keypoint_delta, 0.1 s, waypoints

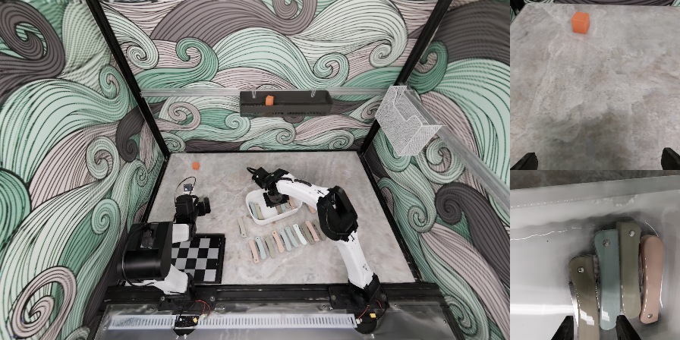R 100 829 505, 19 94 27, 95 -25 21, 32. L -278 813 502, -10 52 85, 99 -1 12, 93. Camera 876, -1 76 64, 100 1 0

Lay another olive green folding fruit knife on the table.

R498536506492500499500500501 L500500500500500500500500500
